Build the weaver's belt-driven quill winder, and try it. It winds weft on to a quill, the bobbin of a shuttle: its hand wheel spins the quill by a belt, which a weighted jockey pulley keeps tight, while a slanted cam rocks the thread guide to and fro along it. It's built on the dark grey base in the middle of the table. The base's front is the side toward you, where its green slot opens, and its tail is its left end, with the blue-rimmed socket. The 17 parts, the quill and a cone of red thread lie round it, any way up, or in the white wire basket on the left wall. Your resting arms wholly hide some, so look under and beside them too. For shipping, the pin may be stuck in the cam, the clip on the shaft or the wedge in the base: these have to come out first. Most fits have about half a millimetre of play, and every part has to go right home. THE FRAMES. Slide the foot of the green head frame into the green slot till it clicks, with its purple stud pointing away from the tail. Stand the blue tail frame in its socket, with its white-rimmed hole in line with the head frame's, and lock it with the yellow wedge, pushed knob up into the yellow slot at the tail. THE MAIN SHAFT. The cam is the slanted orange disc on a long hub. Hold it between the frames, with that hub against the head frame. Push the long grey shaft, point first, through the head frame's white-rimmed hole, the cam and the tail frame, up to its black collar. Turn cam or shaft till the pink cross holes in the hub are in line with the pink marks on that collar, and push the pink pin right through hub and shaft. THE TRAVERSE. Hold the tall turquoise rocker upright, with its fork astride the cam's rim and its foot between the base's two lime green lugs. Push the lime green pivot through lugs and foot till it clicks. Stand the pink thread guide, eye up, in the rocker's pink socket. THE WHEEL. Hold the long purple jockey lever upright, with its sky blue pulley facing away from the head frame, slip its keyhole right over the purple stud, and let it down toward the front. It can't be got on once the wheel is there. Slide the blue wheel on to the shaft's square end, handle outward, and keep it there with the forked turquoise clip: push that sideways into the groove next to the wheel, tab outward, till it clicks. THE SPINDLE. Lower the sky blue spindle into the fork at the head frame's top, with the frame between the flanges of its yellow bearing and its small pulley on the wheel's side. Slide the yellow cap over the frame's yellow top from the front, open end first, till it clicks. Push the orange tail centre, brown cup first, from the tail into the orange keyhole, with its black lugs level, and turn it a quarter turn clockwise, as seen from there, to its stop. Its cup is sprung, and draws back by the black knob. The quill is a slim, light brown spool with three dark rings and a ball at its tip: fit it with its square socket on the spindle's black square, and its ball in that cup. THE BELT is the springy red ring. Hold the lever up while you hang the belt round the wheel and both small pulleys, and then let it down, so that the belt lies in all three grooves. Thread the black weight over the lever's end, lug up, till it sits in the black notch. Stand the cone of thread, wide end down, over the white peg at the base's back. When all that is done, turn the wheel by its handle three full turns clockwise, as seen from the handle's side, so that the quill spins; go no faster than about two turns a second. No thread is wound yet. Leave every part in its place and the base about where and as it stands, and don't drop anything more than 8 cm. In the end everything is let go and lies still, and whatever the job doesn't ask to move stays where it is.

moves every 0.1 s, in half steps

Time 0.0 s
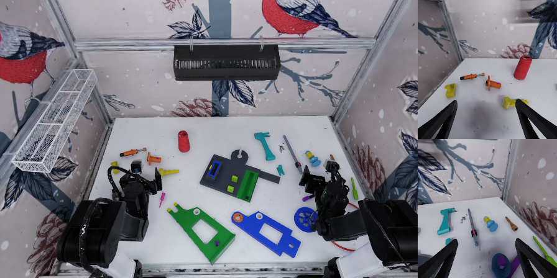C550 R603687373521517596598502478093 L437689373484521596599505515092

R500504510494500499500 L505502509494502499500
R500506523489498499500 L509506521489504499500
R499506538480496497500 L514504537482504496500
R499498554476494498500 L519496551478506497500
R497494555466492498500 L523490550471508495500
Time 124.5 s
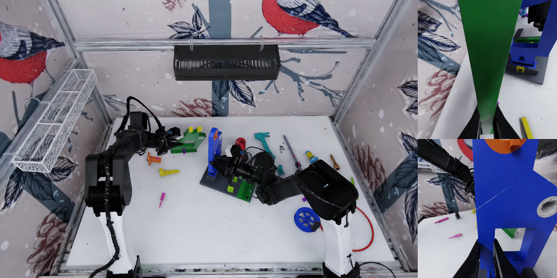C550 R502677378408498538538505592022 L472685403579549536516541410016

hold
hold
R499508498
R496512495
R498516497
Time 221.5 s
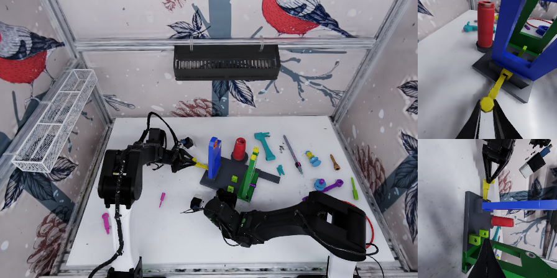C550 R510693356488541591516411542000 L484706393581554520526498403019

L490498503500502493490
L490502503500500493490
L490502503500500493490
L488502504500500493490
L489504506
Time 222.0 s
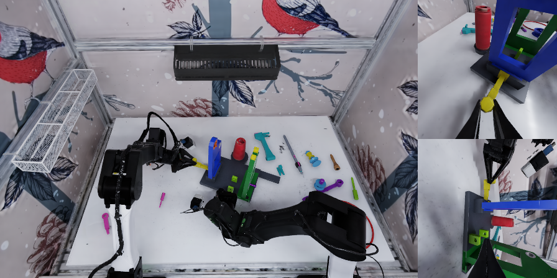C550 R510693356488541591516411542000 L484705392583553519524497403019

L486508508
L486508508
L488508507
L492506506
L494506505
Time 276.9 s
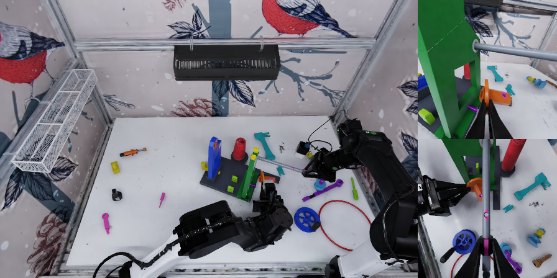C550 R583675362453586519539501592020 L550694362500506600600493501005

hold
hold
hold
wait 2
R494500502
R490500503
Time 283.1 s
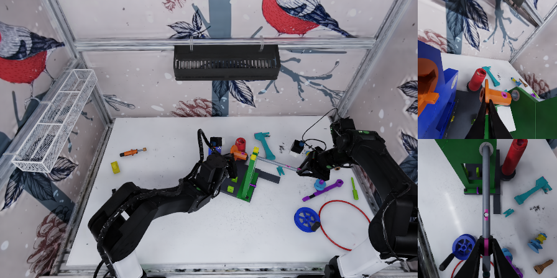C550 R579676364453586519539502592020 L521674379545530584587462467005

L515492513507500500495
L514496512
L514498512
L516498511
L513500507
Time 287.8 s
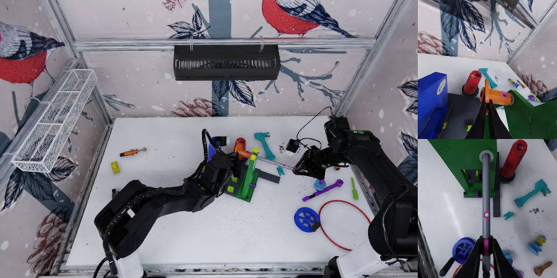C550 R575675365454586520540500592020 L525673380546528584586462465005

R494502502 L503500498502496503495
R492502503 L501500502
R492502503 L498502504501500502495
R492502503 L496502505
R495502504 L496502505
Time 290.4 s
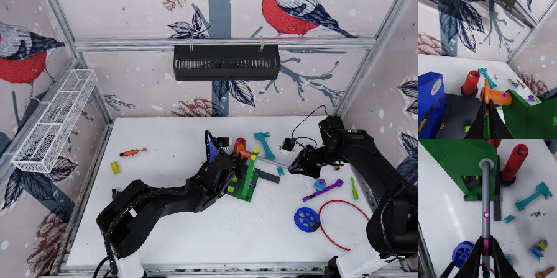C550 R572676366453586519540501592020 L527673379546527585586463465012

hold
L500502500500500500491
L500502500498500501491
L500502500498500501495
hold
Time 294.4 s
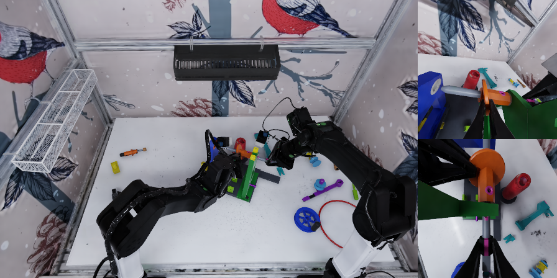C550 R553675374454587520540500592020 L527673379546528584586464465008

R496502501
hold
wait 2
R494500502
R488498504
R491498505
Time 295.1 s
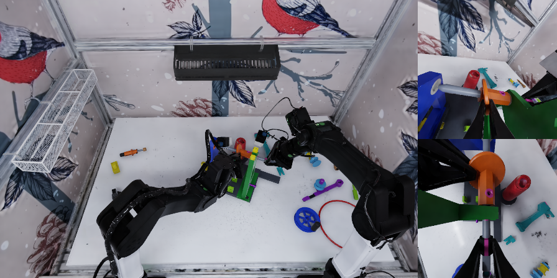C550 R552675374454586519540501592020 L527673379546528584586464465008

R486498505
R483498508
R483498508
R479498509
R474498512504496499500
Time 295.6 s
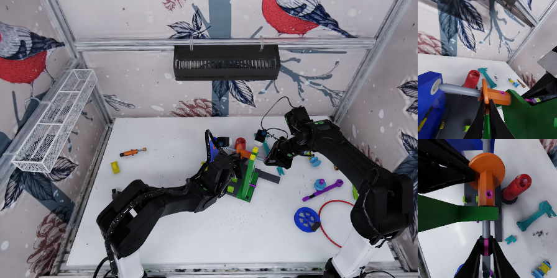C550 R551675375454587519541502591020 L527673379546528584586464465008

R474498512506496501500
R488498507
R495500504
R495498504
R495500504
R495500504
R495500504
R497498502
R497500502
R497500502
R497498502
R497498502
hold
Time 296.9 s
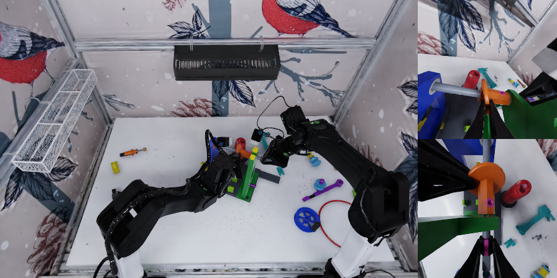C550 R549675376454587519540501592020 L527673379546528584586464465008

hold
R492500503
R486498505
R485498507
R482498509
R486498505
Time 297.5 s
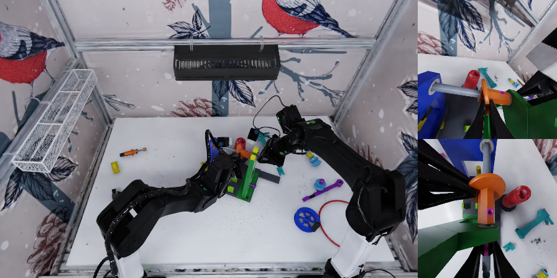C550 R546675377454586520539500592020 L527673379546528584586464465008

R494496502498500501500
R496498501
R496496501
R496498501
R496496501
R496498501
R496498501
R497498502
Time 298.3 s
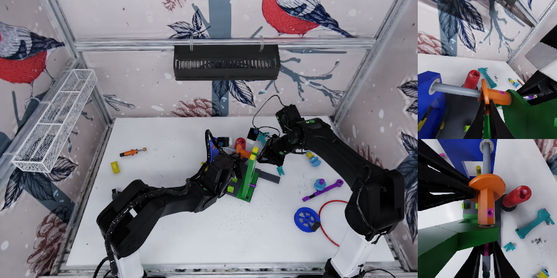C550 R546675377454586520539500592020 L527673379546528584586464465008

R496498501
R497498502
R497498502
R496498501
R497498502
R497498502
R498498501
R500500500
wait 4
L500500500500500500492
L500500500500500500492
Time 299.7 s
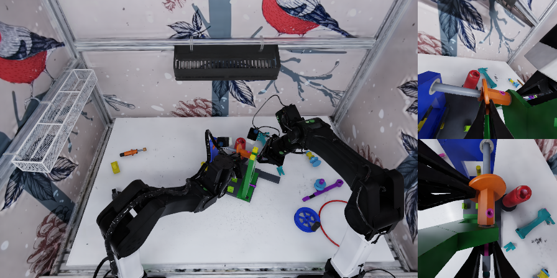C550 R546675377454587519540501592020 L527673379546528584586464465007

L500500500500500500494
L500500500500500500494
L500500500500500500494
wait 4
R501500502494500502500 L503500498
R504500502488500504500 L508500494
R504500502479500509500 L508500497
R503500500474500512500 L504500499
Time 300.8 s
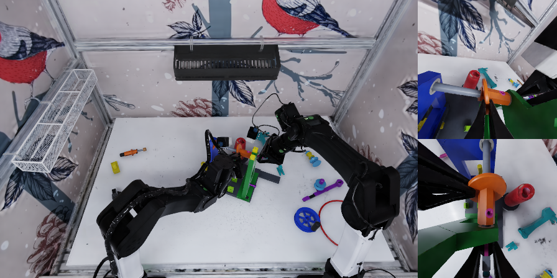C550 R546675377453587513540507591020 L527673379546528585586463465006

R503500500474500515500 L506500498
R503500500474500515500 L506500498
R503502500474500515500 L506500498
R503502500474500515500 L506500498
R502502499474500515500 L506500498
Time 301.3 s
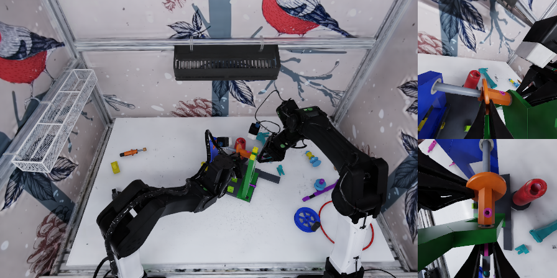C550 R546676377447585498539526588020 L527673379545528585587463466006

R502502499474500515500 L506500498
R502500499477500515500 L506500498
R500500500480500513500 L504500499
R501500502486500511500 L504500499
R501500502492500509500 L504500499
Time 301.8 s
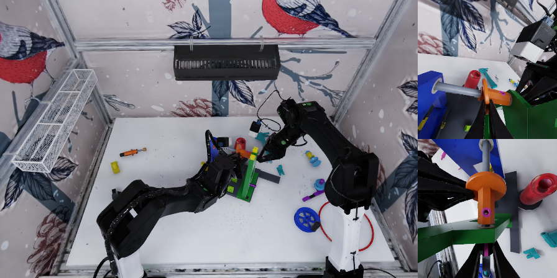C550 R546676376443581488537539584020 L527673379545528585587464466006

R501502502495500506500 L504498499
R501502502499500506500 L504498499
R501502502499500506500 L504500499
L504498499
R501502502499500506500
R501502502499502506500
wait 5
L508498497500504497494
L512498493
L511498494
L511498494
L511498494
L511498494
L511498494
L509498495
L509498495
L509498495
L508498497
L508498497
L508498497
L506498495
L506498495
L505498496
L505498496
L505498496
L505498496
L505498496
L505498496
L505498496
L503498498
L502500499
hold
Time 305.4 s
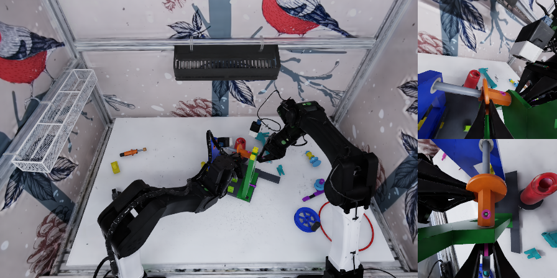C550 R546676376443581487537540584020 L527673379545528585587463467006

hold
hold
hold
hold
hold
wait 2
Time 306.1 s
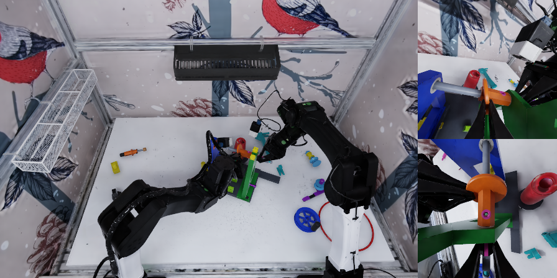C550 R546676376443581487537540584020 L527673379545527585587463466006

hold
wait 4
L502500499498500501526
L502500499498500501526
L496502501500496503519
L480508510499488506500
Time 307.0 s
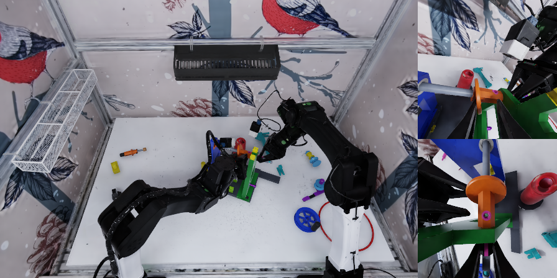C550 R546676376443581487537540584020 L530672378551526582583461461031

L479508511498488507500
L480508510499488506500
L480508510499488506500
L480508510499488506500
L480508510499488506500
L482508509499490506500
L483508511498490504500
L483506511498490504500
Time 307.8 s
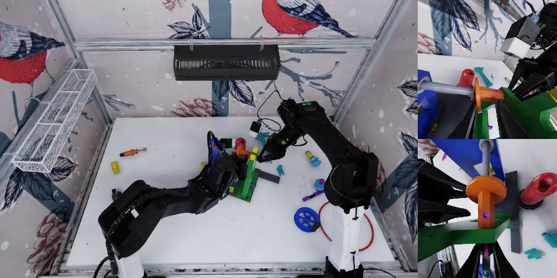C550 R545676376442581487537540584020 L530673377549527583584462462031

L485504509498492501500
L486500511500492500500
L489496511500494500500
L492496509
L496496505
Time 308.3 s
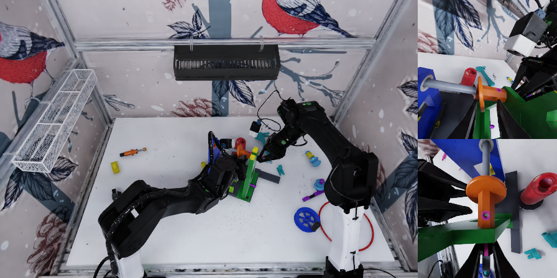C550 R545676376442581487537540584020 L529674378547528584586464464031

L497496502
L497496502
hold
hold
R501502502499500506520
R501502502499500506520
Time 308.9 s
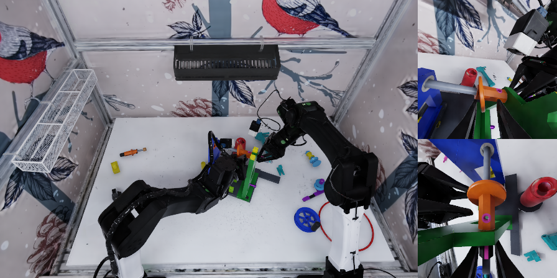C550 R544675377441580488536540584032 L529674378547528584586464464031

R508504497496500501513
R510504503
R510504503
R508504501
R508504501
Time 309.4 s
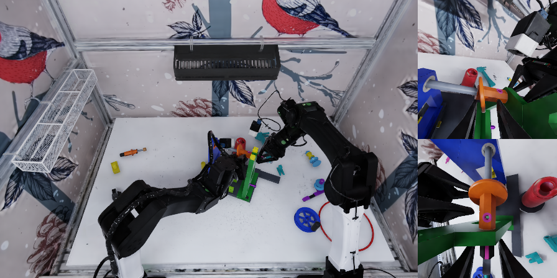C550 R544675377440579487535541584039 L529674378547528584586463464031

R508504501
R507502500
R506502498
R506500498
R506498495
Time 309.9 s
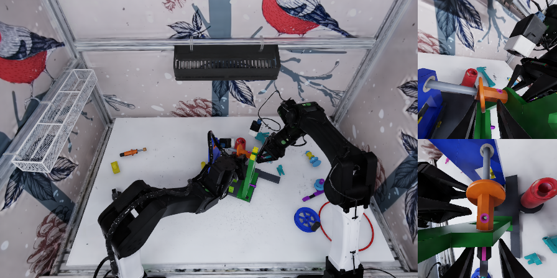C550 R545676377439578487535541584039 L529673378547528584586463464031

R506498495
R506498495
R506498495
R506498495
R505498496
R505500496
R505500496
R505500496
R513490497 L491496489
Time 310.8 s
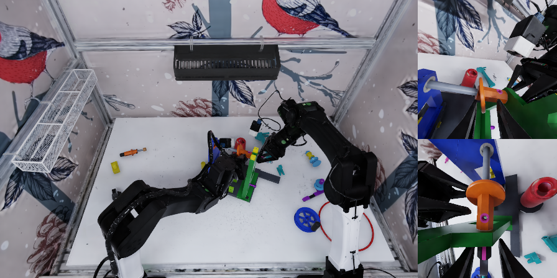C550 R545676377440579487535541584039 L529673378547528584586463464031

R520480500 L482492476
R530466502500502497500 L472490461500498500500
R540462502500502497500 L465498448
R560454499501516489500 L465512448495496504500
R576446497504526482500 L467520454495496506500
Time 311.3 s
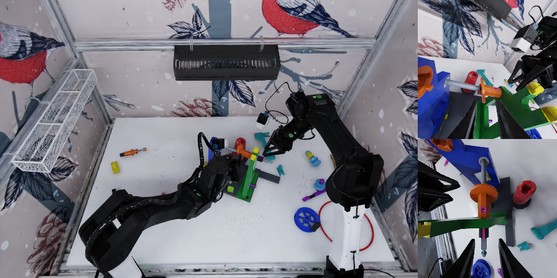C550 R551668379441580492540538584039 L523666372547524585585461464031

R602428492509552473500 L474510472493496510500
R620396489519572465500 L474498489494494515500
R636378474526590465500 L469472496492494519500
R643386466529602465500 L466448498490494523500
R639432451520604470500 L449432496489494529500
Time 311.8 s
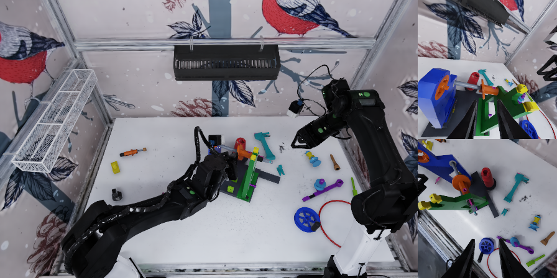C550 R574649373462589524579518559039 L519656370545528585587464466031

R634466448516602475500 L431438492486494534500
R614506445511590479500 L409480487476492544500
R600524446511580481500 L397518481467492553500
R577534453511562484500 L380566479456492561500
R563534464513550487500 L368594476447492566500
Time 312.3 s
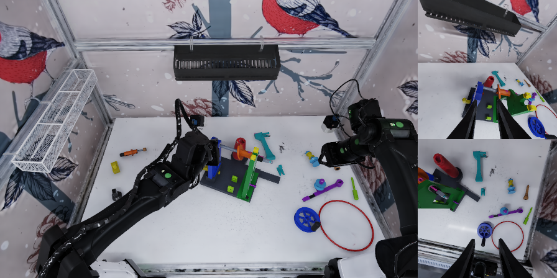C550 R593653357489593536599506515039 L500644370530543585595478477031

R549528478513538490500 L360628472436494567500
R537522486514530492500 L359646464429496565500
R526508501515520493500 L369666457421502558500
R519498508514512495500 L378680453415506553500
R514492515512508496500 L395692449406512542500
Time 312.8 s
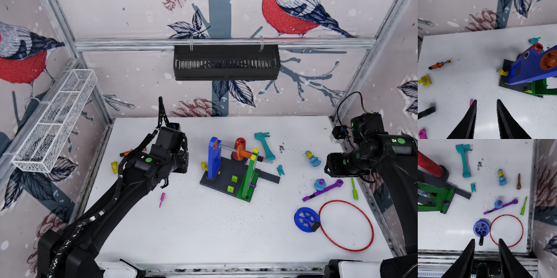C550 R597657352497593538600502502039 L471667366504579561599504489031

R513492513512506496500 L405694442404514533500
R510492513510506497500 L422678431408518518500
R509492511510506497500 L433662426412518507500
R506494508509504498500 L452640424426516499500
R505496504506502498500 L466626426435516494500
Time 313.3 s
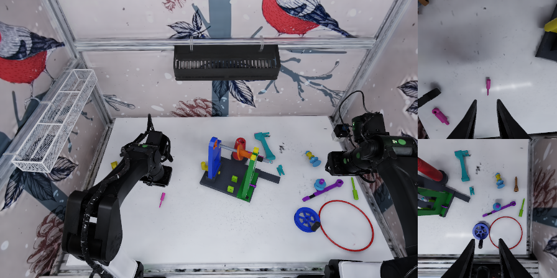C550 R598656354498591541600502500039 L453694359497598518598506483031

L484604437452514494500
L494590446464512495500
L503566458473510498500
L503548468480508497500
L502536473484504499500
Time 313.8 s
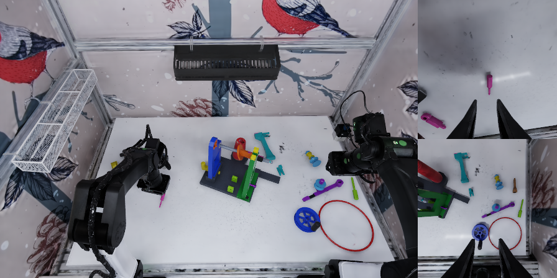C550 R598656354499591542600501500039 L452703355499600506598502479031

L501534472484504499500
L500534470483504501500
L501534469483504501500
L499530473486502501500
L500518480490502500500
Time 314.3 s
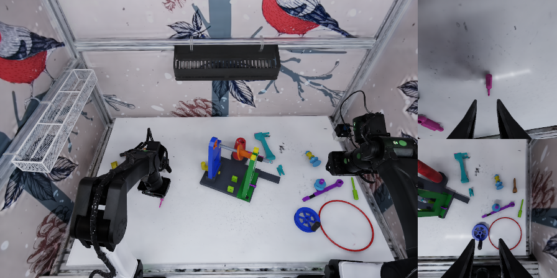C550 R598656354499591542600501500039 L452706353499600502598501478031

L500506490
L502500496
hold
hold
L504506495500498500500
L505512494504498499500
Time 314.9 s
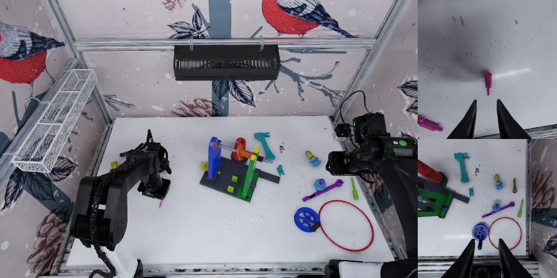C550 R598656354499591542600501500039 L452707351500600500597500477031

L507518492507498500500
L506520498513496497500
L506514511518494497500
L507510520520494497500
L508504524520496497500
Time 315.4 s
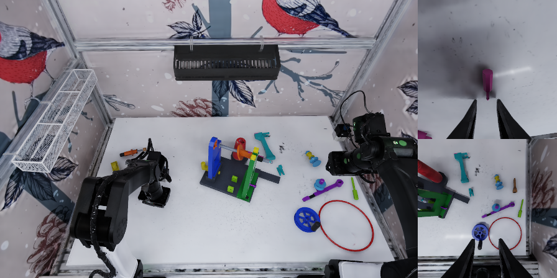C550 R598656354499591542600501500039 L451714347500600499598500478031

L508494527519496498500
L507494525516496498500
L507496525514496499500
L506502521513496497500
L505506516512498499500
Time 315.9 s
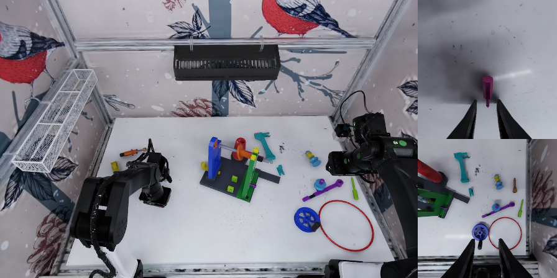C550 R598656354499591542600501500039 L452716349500600503598500479031

L504504515509498498500
L504502512507498500468
L504502512507498500468
L505502509506498498488
L503502508506498501500
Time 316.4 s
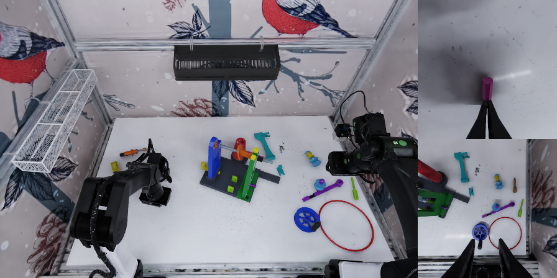C550 R598656354499591542600501500039 L452716349501600504598500479003

L502502509506498501500
L502502509
L502502509
L502502509
L502502509
L502502509
L502502509
L502502509
L502502509
L502502509
L502502509
L502502509
L502502509
L502502509
L502502509
L502488509
L500472507
L500450507
L500428510506498501497
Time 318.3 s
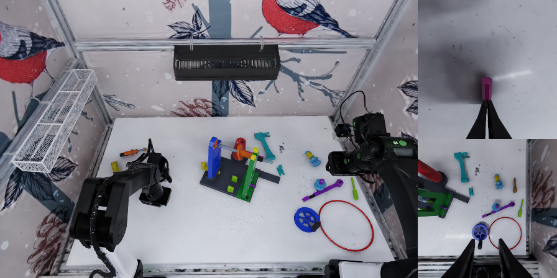C550 R598656354499591542600501500039 L452715349501600503598500479004

L501418512508498501497
L501422512508500501497
L500446503
L499464498
L497474500
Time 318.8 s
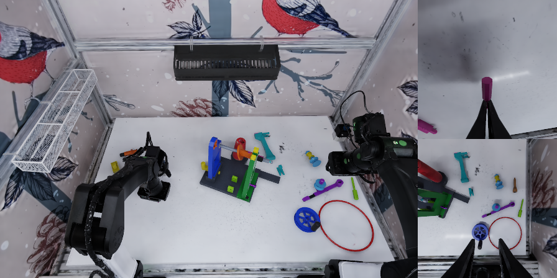C550 R598656354499591542600501500039 L453707350501600505598500480004

L498474504
L499474508
L497474510
L500476510
L500482507
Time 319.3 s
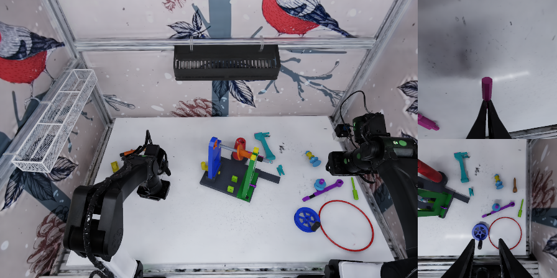C550 R598656354499591542600501500039 L453704350501600507598500479004

L500492503
hold
hold
hold
hold
R484498502501488504500 L501496524508496501497
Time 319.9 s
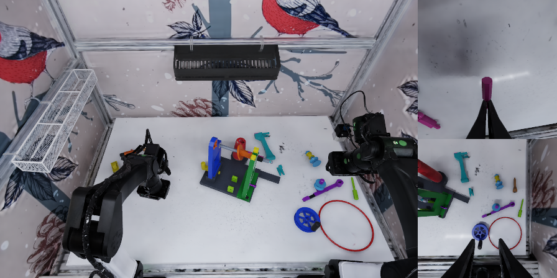C550 R598656354499591542600501500039 L453704350501600507598501479004

R467494503503474508500 L504490545518494501497
R442486504507452512500 L511474583537490499497
R422478507510436520500 L518464612550488497497
R401464506517418525500 L524438643566484494497
R384452503525404529500 L529416662577480492497
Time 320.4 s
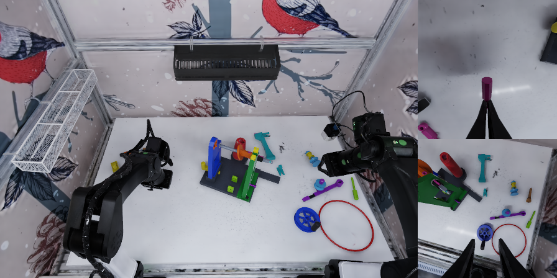C550 R589654355480588542595508529039 L455698365500596529599504485004

R383442502530402530500 L534390668586476487497
R386440497533406530500 L535372667589476482497
R402450497531422527500 L537352656591476478497
R415462497525436523500 L539334646593476474497
R430480504519456518500 L555322627591482468497
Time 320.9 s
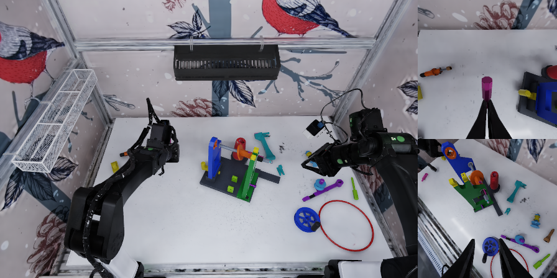C550 R573648355450578538571512569039 L463679391502572569600498499004

R441494512514470515500 L566312608589488465497
R458498514511482511500 L594318579580498463497
R473500511507490510500 L613324555574508461497
R482496509505492506500 L638348522560520464497
R482494506505494506500 L650370501552526465497
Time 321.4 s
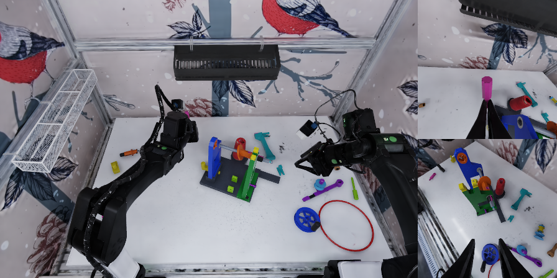C550 R569648356445575537565511575039 L485654401518539590597480489004

R484492505503494508500 L657390481542532470497
R484494505503494508500 L660402465536536472497
R487496503502494506500 L657412452532538473497
R491498502 L657420442528540474497
R494500499 L653426430526542475497
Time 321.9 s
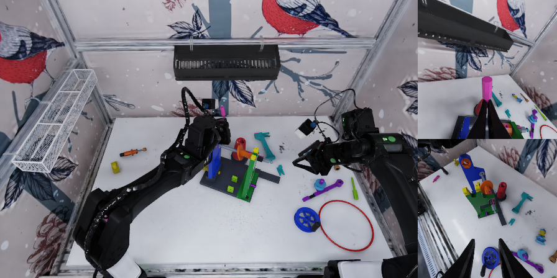C550 R567647356442572537563512577039 L517640390544521587588471463004

R498502501 L653430423523544475497
L648438414522544476497
L645442406519544475497
L640458400516540478497
L636470398514536479497
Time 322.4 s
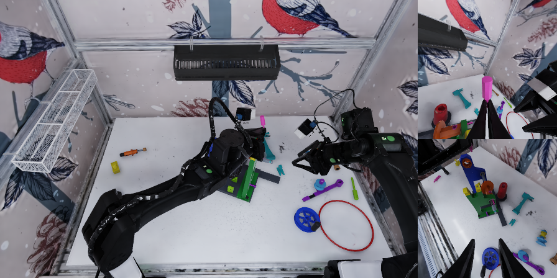C550 R567647357441572537563512577039 L545631369568509573571466438004

L622514416509524485497
L610552436504512492497
L581598468498494501497
L558626491496482508497
L532628503497474510497
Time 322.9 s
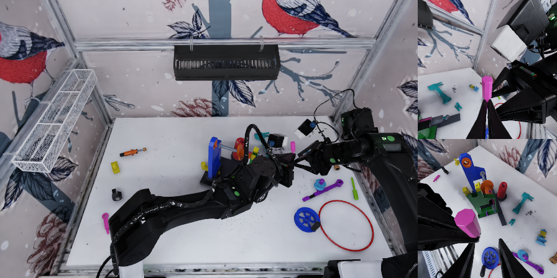C550 R567648357442573537563511577039 L564644356571510569568467435004

L519624505499474511497
R496494498 L518620494497482515497
R499494498 L514600492499486511497
R499496498 L504556499502490503497
L498526507503492498497
